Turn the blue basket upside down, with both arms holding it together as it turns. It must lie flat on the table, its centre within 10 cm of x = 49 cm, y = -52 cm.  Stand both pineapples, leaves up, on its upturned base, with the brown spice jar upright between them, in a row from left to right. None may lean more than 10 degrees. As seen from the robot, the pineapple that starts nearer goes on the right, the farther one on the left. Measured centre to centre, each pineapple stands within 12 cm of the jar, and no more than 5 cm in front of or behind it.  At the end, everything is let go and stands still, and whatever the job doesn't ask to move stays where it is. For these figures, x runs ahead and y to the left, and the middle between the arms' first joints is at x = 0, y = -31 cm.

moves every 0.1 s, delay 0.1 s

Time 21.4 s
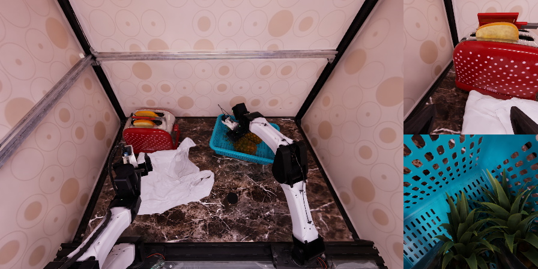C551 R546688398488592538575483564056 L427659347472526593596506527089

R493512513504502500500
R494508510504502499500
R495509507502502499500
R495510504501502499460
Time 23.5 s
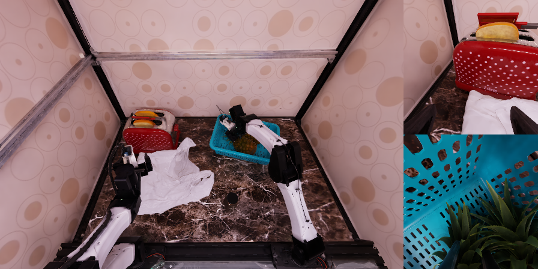C551 R544691402490590542576480562018 L427659347472526593596506527089

R502434497
R511413488501506501490
R522407474502510500490
R544428452494515497490
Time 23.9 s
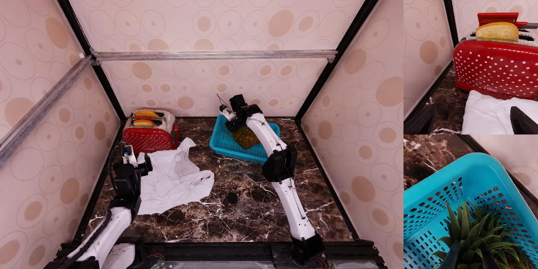C551 R542675407488587548578478559018 L427659347472526593596506527089

R560434446491519496490
R573434444496522497490
R582434447502525498490
R587447444503526498490
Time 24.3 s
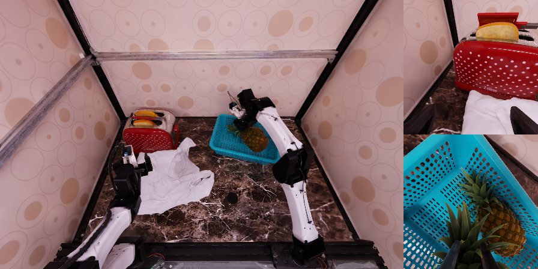C551 R555664391499593538586482548018 L427659347472526593596506527089

R582451453508527499490
R577461456509527499490
R576469453508527498490
R577475451508527498490
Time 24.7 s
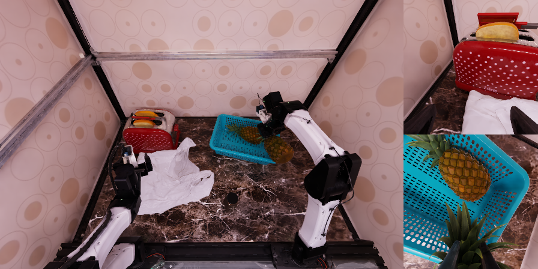C551 R580657375511593535595480524018 L427659347472526593596506527089

R577478450508526497490
R576485450508526497490
R574492451507525497490
R570505453506525496490
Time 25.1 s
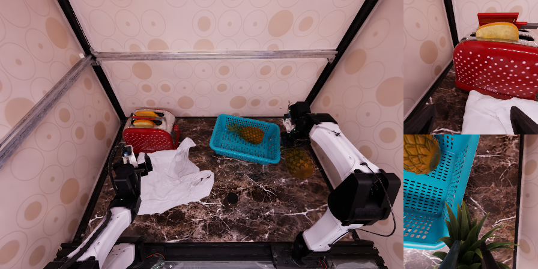C551 R604658360522592532598478497018 L427659347472526593596506527089

R566514455506524496490
R559525459506522496490
R554530464507520495490
R545531474508517495490
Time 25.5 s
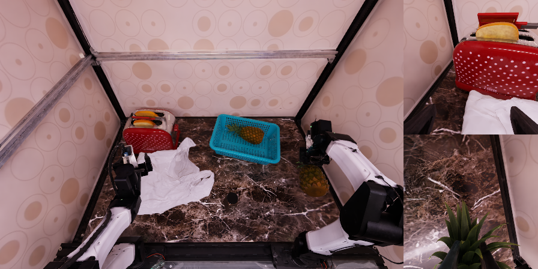C551 R624671344530593523593477473018 L427659347472526593596506527089

R538530483509515494490
R527524494509512494490
R519523500509509494490
R513518503507506495490
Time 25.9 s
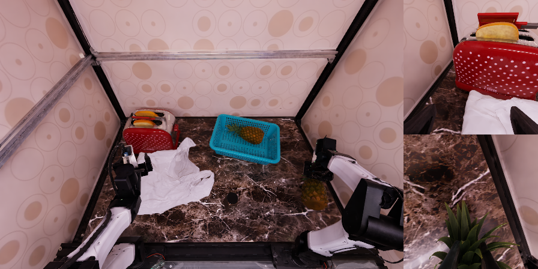C551 R632687337534592520588476459018 L427659347472526593596506527089

R511515502506504496490
R511506502505503496490
R510503501504503496490
R510502501504503496490
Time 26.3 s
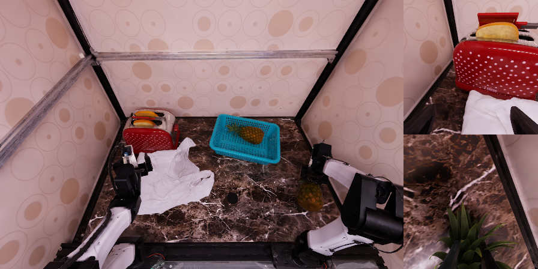C551 R633693337536591521587476457018 L427659347472526593596506527089

R510501501503503496490
R509500500503503497540
R509500500503503497540
R508500498502503497534
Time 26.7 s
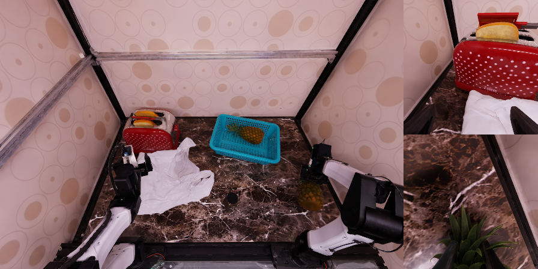C551 R633694338536590522587476456041 L427659347472526593596506527089

R507495496501502497505
R506492497501502498500
R504492497
R502493497
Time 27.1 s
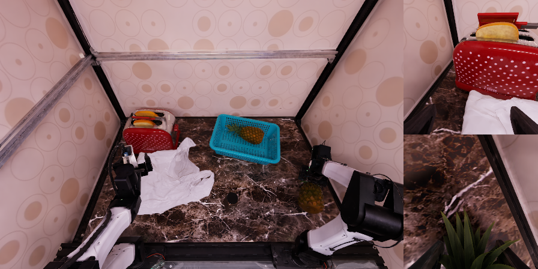C551 R635695338539590522585475454060 L427659347472526593596506527089

R500494498
R499496498
R498500497
R498501498
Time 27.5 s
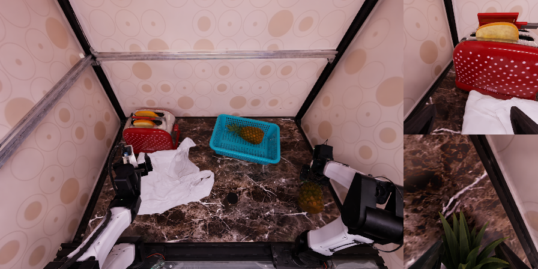C551 R636694338539589523585475453060 L427659347472526593596506527089

hold
hold
hold
hold
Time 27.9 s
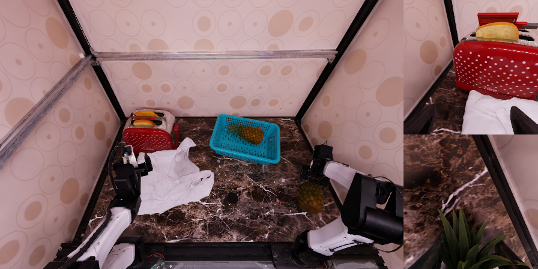C551 R635694337539589522585475454060 L427659347472526593596506527089

hold
R496491499
R493484497
R485463495502496498500
R476446495502492496500
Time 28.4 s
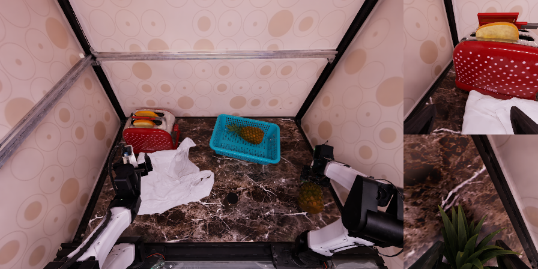C551 R635691336539589522585475453060 L427659347472526593596506527089

R472436515502484493500
R472436532501479491500
R475449548499474490500
R475460554497471488500
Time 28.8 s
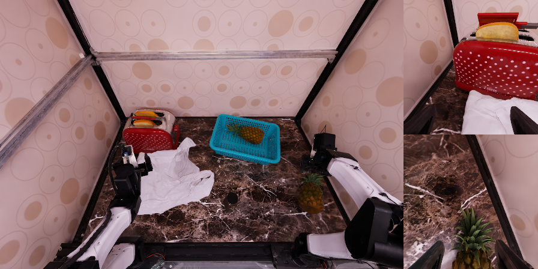C551 R626670343541584535589472465060 L427659347472526593596506527089

R469475558496468486500
R461481560497466485500
R451488560499464484500
R446489562502463484500
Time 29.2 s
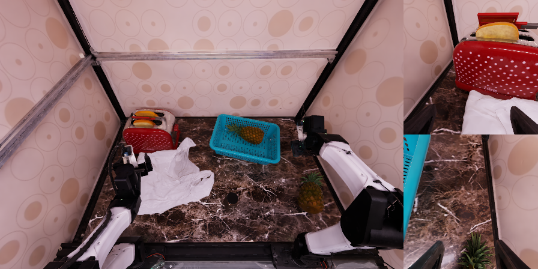C551 R616660360537580547592460494060 L427659347472526593596506527089

R441492562504462483500
R437495561505462483500
R432499557507462484500
R428502554507462484500
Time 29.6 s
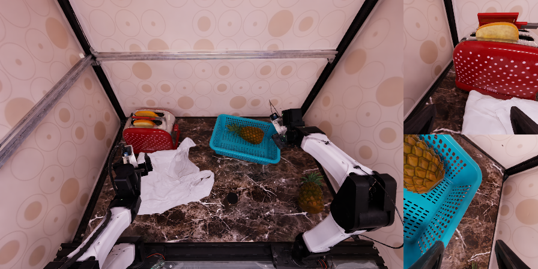C551 R597659376528575560580447528060 L427659347472526593596506527089

R424508545508463485500
R420511539508464487500
R419519531508465488500
R419526526507467489500
